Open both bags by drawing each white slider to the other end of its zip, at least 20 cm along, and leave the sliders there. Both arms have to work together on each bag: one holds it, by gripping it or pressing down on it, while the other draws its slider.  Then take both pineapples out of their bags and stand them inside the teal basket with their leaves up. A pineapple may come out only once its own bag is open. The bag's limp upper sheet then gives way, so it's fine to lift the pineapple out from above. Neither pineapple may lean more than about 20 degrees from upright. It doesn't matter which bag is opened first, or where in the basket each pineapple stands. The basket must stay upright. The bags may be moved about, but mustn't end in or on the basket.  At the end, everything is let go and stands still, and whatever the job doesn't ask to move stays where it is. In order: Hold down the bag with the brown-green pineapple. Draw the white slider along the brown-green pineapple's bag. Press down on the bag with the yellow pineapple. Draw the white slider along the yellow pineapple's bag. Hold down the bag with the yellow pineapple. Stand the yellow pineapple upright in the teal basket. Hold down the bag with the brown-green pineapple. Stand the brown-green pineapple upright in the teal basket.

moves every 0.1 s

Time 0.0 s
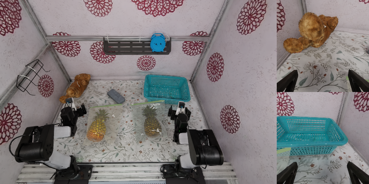C551 R575695374520520596598494481092 L397699377475532592596499526091

L504495497
L508491494500502500500
L516481488500504500500
L520473483501505499500
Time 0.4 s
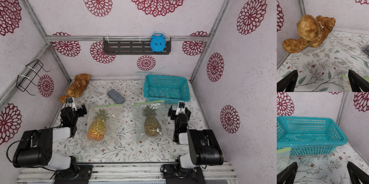C551 R575695374520520596598494481092 L400695375478531592597499524091

R495497501498500500500 L527471479500506499500
R490495502496499500500 L530477477498507498500
R483489505493499499500 L540488476495509498500
R477482509491499499500 L547495476493511498500
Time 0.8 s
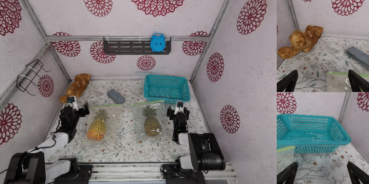C551 R573695373518524595598493483092 L410684370487527595599497515091

R468483512487500499500 L559501477493514498493
R463490510482500499500 L565503478493516498493
R454502509476501499489 L571505480494517497492
R450509508473502498489 L572504482496517497495
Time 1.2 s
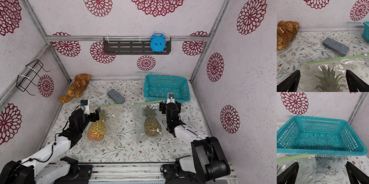C551 R555686380512534593599491491084 L437685362512534593599496489082

R444515509470502497483 L574501485498517497493
R441522508468502496489 L574497489499517496495
R441524507467502495483 L576492492500517495493
R440521505468502494489 L577486493502517493500
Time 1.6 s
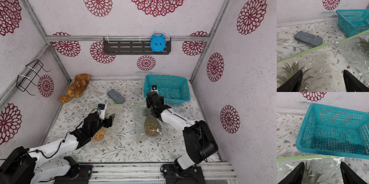C551 R531688387507558581599489499063 L463690355534540585593494465073

R443518504469502494484 L580483493504518492494
R445518501470502494490 L582483493504518491500
R453519497472502494487 L584483493503519491493
R458521494474501494492 L586482492503521490495
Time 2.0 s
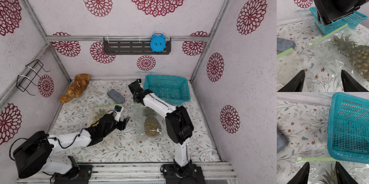C551 R510689394507573568599487503047 L486691351550541576585492448066

R467526491477501494492 L584483491503520490495
R473529490480500494500 L582486489502519490500
R481534489484501495500 L575491489502514492500
R485536490488501495500 L568493491502510493500
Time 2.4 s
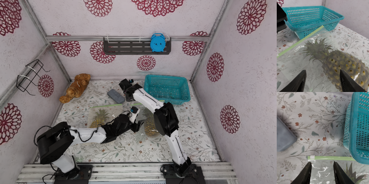C551 R498697395509584554599485507040 L514692347567539563572488431061

R488535492492501496500 L555495493502505493500
R487533495495501497500 L546496496502501494500
R489526498497501498500 L533495500502499495500
R490519500 L525493503502498495500
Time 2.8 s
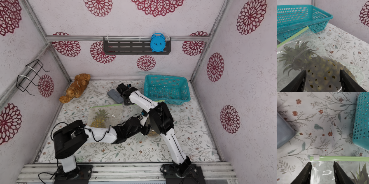C551 R495707393512586549598482508040 L527694344571537559567486427061

R492510502 L513492505502497496500
R494503502 L507492505502497496500
R495501501 L504491506502497496500
R496501500 L505491505502498496500
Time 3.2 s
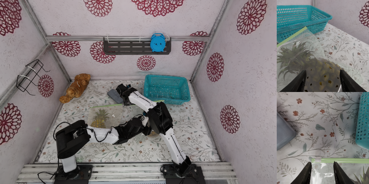C551 R494709394511586549598483507040 L529695343571537560568486428061

R497502499 L505491505501498497500
R498502499 L505492505501498497500
R500503498 L504493504501498497500
R502502498 L502496503
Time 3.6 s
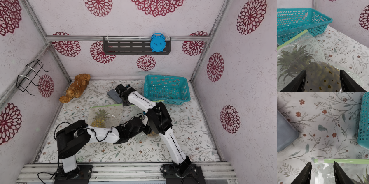C551 R492709394511586549598484507040 L530693345571534561569485429061

R503501498
R503500499
R502500500
hold
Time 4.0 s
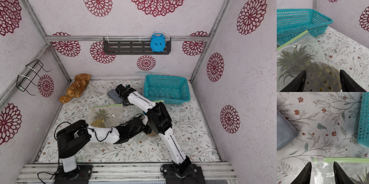C551 R493709393512587549598483507040 L530692345571534562569485429061

hold
hold
hold
R501506501 L501504495
R501512501500499500500 L502507491
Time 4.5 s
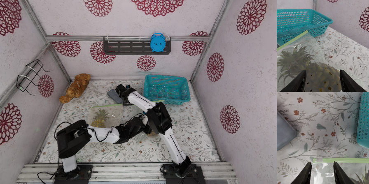C551 R493709394512586549598482507040 L531692345571533562569485429061

R501518500 L499514490499501502500
R502524500 L496521490498501504500
R502524500 L490530492497500507500
R501521501 L487537492495500510500
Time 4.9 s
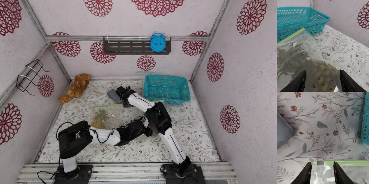C551 R493714393512586549598482507040 L532694342572534561568485428061

R500515501 L485541492495500511500
R501510501 L483547492494500513500
R501507501 L480556491493500516500
R502507500 L477566490491500520500
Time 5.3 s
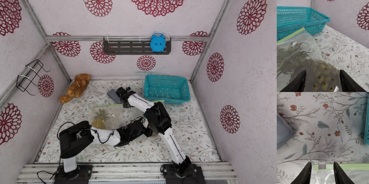C551 R493716394512586550598483507040 L532695342572533561568483428061

R502507499 L474574488490501523500
R502507499 L471582486489501526500
R502506499 L469586485488501528500
R502504500 L468589484488501529500
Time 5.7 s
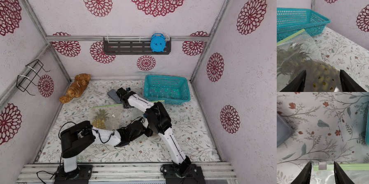C551 R493717393512586549598482507040 L532695342573531561568482428061

R501502500 L467589484487501529500
L466589484487501530500
L466589484487501530500
L466589483487502530500
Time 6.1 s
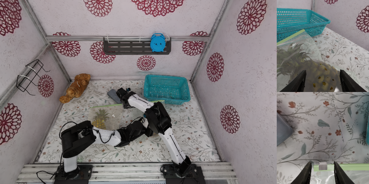C551 R493718393512586549598482508040 L533695342573530562568482429061

L466589483487502531500
L466588483487502531500
L466589483487502531500
L466589483487502531500
R500500500500500501461 L466589483487502531500
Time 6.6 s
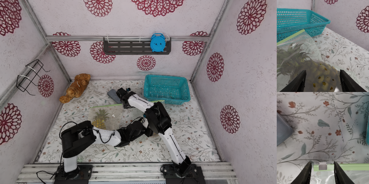C551 R493718393512586549598482508028 L533695342573529562568482429061

R500500500500500501461 L466589482487502531500
R500500499500500501484 L466589482487502531500
R499500499500499501488 L466588483487502531500
R499499499500500501488 L466589483487502531500
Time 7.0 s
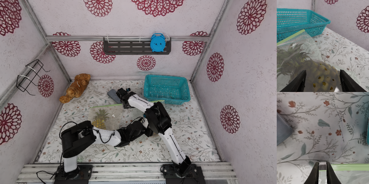C551 R493718393512586549598482508013 L532695343573529562568482429061

R499499499500500501488 L466589483487502531500
R501496499 L466589479487502531500
R504495499 L466590477487503532500
R509493497 L466590474487503532500
R514492495 L465591472486503533500
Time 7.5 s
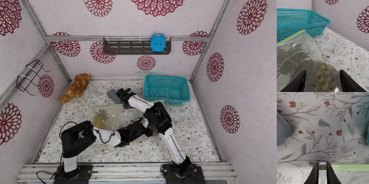C551 R493718393511586551598483509013 L532695342572529563568482429061

R522490493 L465592470486504533500
R529488491 L465592468486505534500
R535487488 L464593465486505534500
R538486486 L463594465486505535500
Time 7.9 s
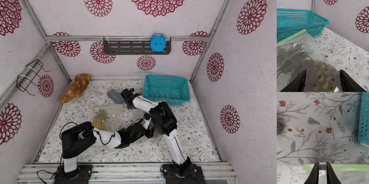C551 R501717392510585552599484507013 L533695340573529562568481429061

R539485484497499499490 L462594465486505536500
R539485484497498498490 L461595467486505536500
R539485484497498498490 L460596468486505537500
R539485484497497498490 L459596468486505537500
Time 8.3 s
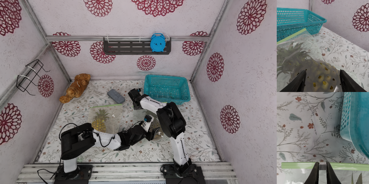C551 R513713389510585552599485505013 L534695336574529561567482428061

R540486484496497498490 L458596468486505537500
R540487485496497498490 L457597467486505538500
R540488487496496497490 L457598468486504538500
R539488488496495497490 L457598467486504538500
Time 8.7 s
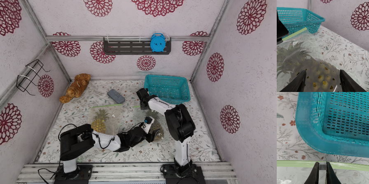C551 R525711387511585552599486503013 L534695334574529561566482427061

R539488489496495497490 L456599467486505538500
R539488490496494497490 L456599466485506539500
R539488492496494497490 L457599467486506539500
R539488493497493497490 L457599468486506539500
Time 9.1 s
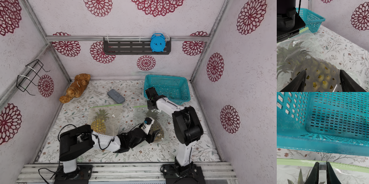C551 R537708386511585551599486502013 L534695333573529561567482428061

R537489494497493497490 L457599469486506538500
R534489494497493496490 L458599469486507538500
R528490494497493496490 L458599469486507538500
R524491495498493496490 L458598469486507538500
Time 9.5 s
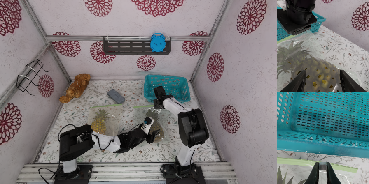C551 R547707386510586550599486503013 L533695333573529562568481429061

R519491495498494496490 L458599469486507539500
R515492495498494496490 L458599469486507539500
R510494495498495496490 L458599469486507539500
R507494495498495496490 L458599469486507539500
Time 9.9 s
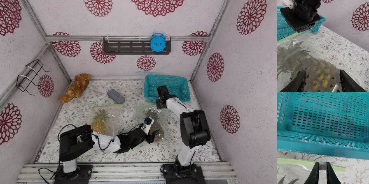C551 R550706386510586550599487504013 L533695333573529562568481429061

R506494494498496496490 L458599469486507539500
R505494494498496496490 L458599469486508539500
R505495494498496496490 L458599469486508539500
R505495494498496496490 L458598469486508539500
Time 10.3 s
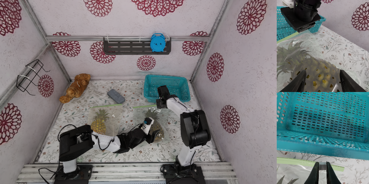C551 R551706386509586550599486505013 L533695333573529562568481429061

R505495495499496497490 L459599470486508539500
R504496496499497497490 L459599470486507539500
R502499495498498498490 L459599470486507538500
R501501495 L459599471486507538500
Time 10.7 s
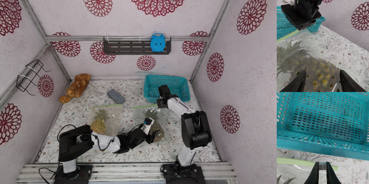C551 R551704386509585552599485507013 L533695332573530561568481429061

R501502495 L459599471486507538500
R501502495 L459599471486507538500
R501502496 L459599471486507538500
R501502496 L458599472486507538500
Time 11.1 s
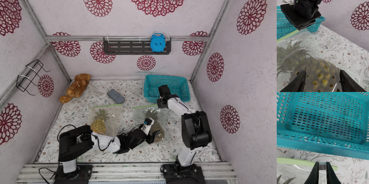C551 R552704386509585551598484508013 L533695332573530561567481428061

R501502497 L458599473486507538500
R501502497 L458599473486507538500
R500502498 L458599473486507538500
R501502498 L458599473486507538500
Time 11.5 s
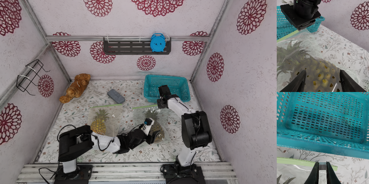C551 R552704385510586551598484508013 L534695332573530561567481428061

R501501499 L458599474486507538500
L458599474486507538500
L458599474486506538500
L457599474486506538500
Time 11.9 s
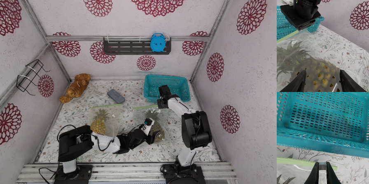C551 R552704385510586550598484508013 L534695331574530561567481428061

L457599475487506538500
L457599476487506539500
L457599476487506539500
R499500502 L478550489494503519500
R499500502 L500500502500499500500
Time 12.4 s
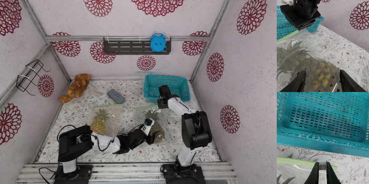C551 R553704384511586549598483508013 L534695331574530560566481428061

R499500502501500500518 L499501501
R498500503502500501518 L498505501
R496497509505502503515 L497508500500500503500
R495494513507503504500 L497508501500500503500
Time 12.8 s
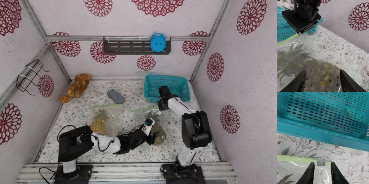C551 R554706381512589544597481512029 L535695331575529560566481427061

R495494513507503504500 L497508500500500503500
R495495513507503504500 L497506500
R496489509506503503500 L497499500
R497484505504502503500 L497492500
